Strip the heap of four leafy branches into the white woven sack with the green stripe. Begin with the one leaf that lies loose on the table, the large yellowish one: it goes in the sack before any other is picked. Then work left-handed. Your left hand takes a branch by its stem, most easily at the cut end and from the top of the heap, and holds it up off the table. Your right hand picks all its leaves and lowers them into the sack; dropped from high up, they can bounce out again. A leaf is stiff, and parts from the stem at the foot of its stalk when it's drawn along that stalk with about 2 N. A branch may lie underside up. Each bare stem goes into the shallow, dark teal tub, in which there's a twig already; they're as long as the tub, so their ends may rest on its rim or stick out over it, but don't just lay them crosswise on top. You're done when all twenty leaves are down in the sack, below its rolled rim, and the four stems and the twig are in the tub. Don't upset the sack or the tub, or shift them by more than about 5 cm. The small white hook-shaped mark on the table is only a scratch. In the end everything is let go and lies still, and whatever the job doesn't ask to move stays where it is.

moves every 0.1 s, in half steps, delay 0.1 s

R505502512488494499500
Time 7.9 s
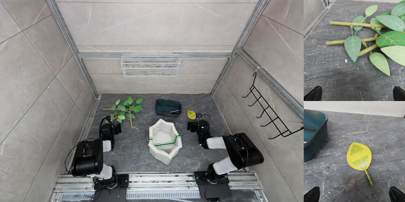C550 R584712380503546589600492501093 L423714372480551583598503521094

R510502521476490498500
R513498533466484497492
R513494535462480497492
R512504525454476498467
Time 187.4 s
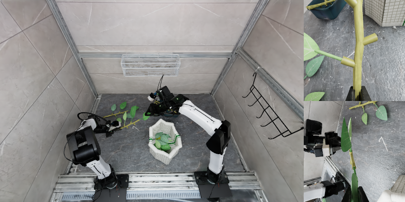C550 R491665362426567504564569534009 L445704358577556531521523405009

R537466491501500488491 L490514499499500510492
R535474491501500490491 L486518497497500512492
R533480491501502492491 L484518499497500514492
R526486494 L496508496499500506492
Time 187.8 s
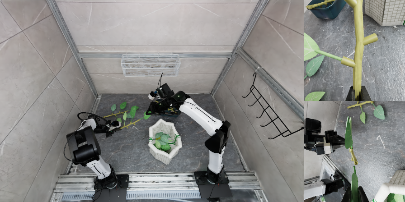C550 R492661361429570504567566534009 L444705358575559531521523405009

R522488496 L504498498
R520486496 L508494499
R520486498 L510494499
R518484498 L510494499
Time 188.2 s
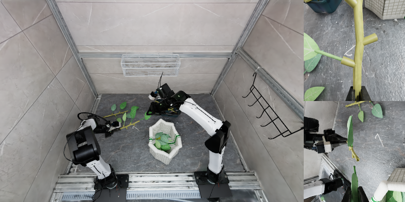C550 R493662361431572504569564533009 L443706358573561530520523405008

R514480499 L508494499
R508480499 L506494499
R504486500 L506494499
R500496500 L506494499
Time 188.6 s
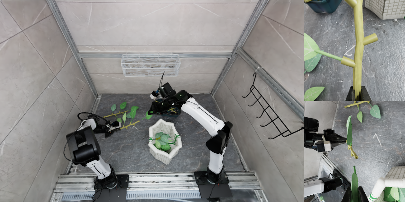C550 R495660361431572505569564534009 L443706358573561530520523405008

L504494498
R498506500 L504496498
R498504500 L504498498
R498504500 L502498498
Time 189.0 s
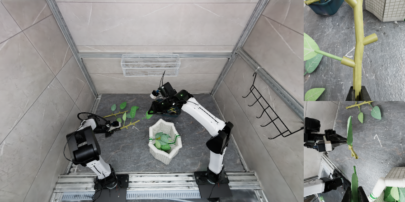C550 R495659361430572506569564535009 L443706358574560531521523405008

R498504500
R498504500
R498504500
R498504500
R498504500
R517510484507496493491 L497486494507500509492
R534514471517494484491 L495472488516500521492
R548516458524492480491 L492458483523500532492
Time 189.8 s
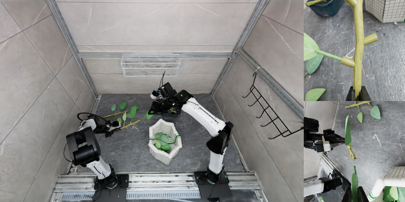C550 R498662359433574506571561535009 L444703357573560533521527406009

R552506455532490479491 L484460483526498542492
R550506451536488477491 L481468486526496546492
R546514456536488475491 L478476484524494546492
R545524462538488473491 L477478488524492548492
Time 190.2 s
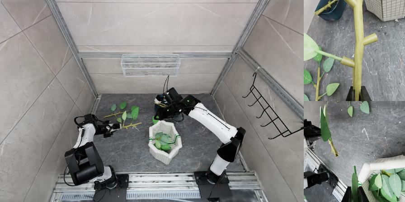C550 R506662352440579513574549545009 L444694354564564542516543411009

R547532468538490471491 L475476492524492548492
R544540474540490470491 L473474494526490550492
R540544480542490470491 L470472497528490548492
R533552489543490468491 L468474497528488548492
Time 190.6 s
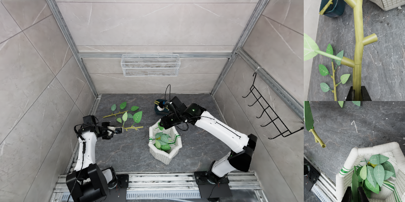C550 R515668343452584524577527558009 L444686349548568555505560420009

R526556498543490468491 L468472501528488548492
R519562506544490470491 L468476505524490542492
R513562513542492470491 L467478509523490538492
R508562517540492472491 L465484515519490532492
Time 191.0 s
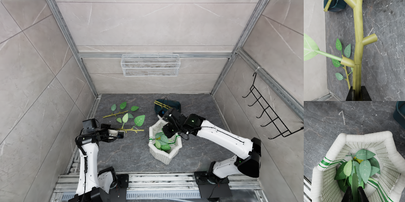C550 R519678340463587534575507565009 L443681346537568563497569428009

R502558522538494475491 L469486515517490531492
R500560522538494477491 L472486519516492527492
R498562522536494477491 L472486519514492525492
R496564520536494477491 L472490523512492521492
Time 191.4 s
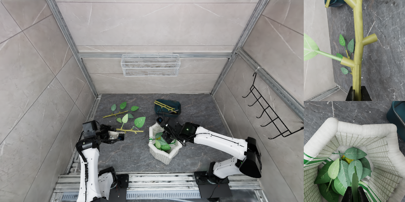C550 R521688340473585545571486569009 L442679344531567568492573432009

R494566523534496475491 L474492524510494517492
R496560518530498477491 L476494524509494515492
R497550516524498480491 L476494524509494515492
R499528514519500486491 L476494524509494515492
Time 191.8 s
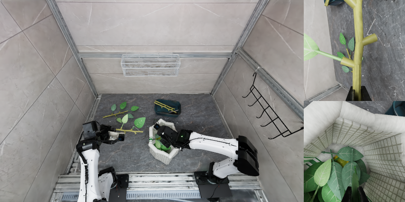C550 R521699341481581556565468569009 L442679344529567568490573432009

R497514512513502493491 L476492524509494513492
R499510510509502493529 L480492522509494511492
R501512506505502493529 L485494517507496507492
R493498507496496500522 L491496511505498506492
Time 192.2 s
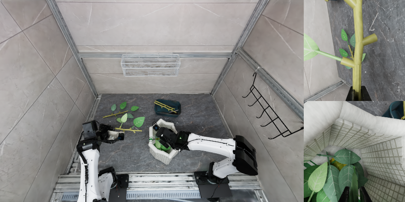C550 R520699343481579559565465568026 L440678346525566571488575435008

R481484512489492509500 L496498504
R467462515480488520500
R458442520470484529500
R453438514467480533500
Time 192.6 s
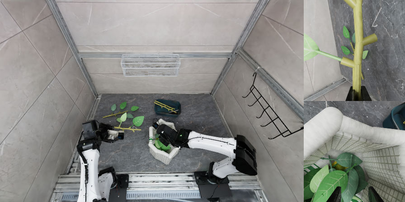C550 R517693346473580554565474571037 L439678347522565572487576436009

R454442506463476533500
R454452498460474530500
R453458496460472530500
R451456494461472532500
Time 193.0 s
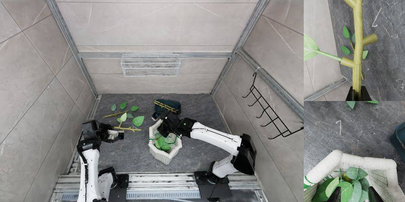C550 R510682350455580540562496579037 L439678347522565572487576436009

R453452494459472534500
R451446494459472536500
R449442494459470536500
R449444492457470536500
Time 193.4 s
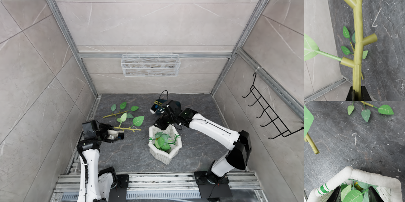C550 R504673354439576522553519583037 L439678347522565572487576436009

R451444492457470538500
R467464485466476527500
R471468485468478525500
R471468485470478523500
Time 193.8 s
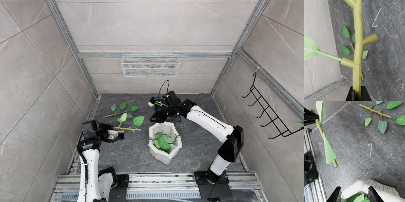C550 R499667355427568506541537583037 L439678347522565572487576436009

R467464493470480525500
R477474494476484520500
R481480492475486516500
R483482491477488514500
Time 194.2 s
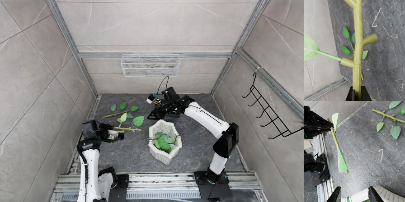C550 R495662356421561496532547582037 L439678347523565572487575436009

R482482496479490514500
R484486495479490514500
R486486497479490514500
R486484499479490514500
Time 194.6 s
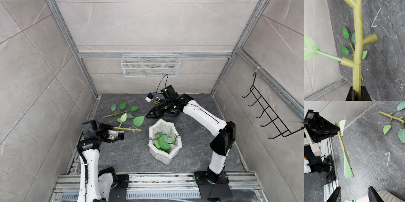C550 R493660357418557491527552581037 L439678347523566572487575436009

R488486497481492512500
R492490495485494507500
R495494490486494505500
R495496492488496505500
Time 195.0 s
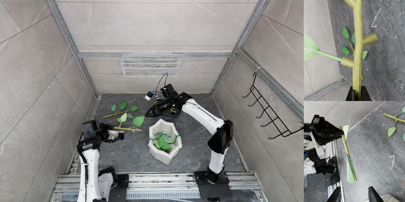C550 R492659358416553487523556580037 L439678347523565572487575436009

R497498492488496503500
R497500494488496503500
R498500496490496503500
R500500498492498503500
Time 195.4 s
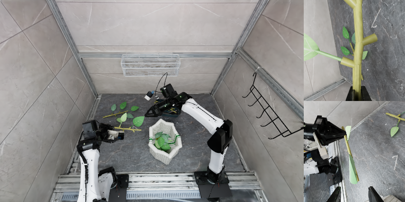C550 R491659357416552484522559578037 L439678347523565572487575436009

hold
hold
hold
hold
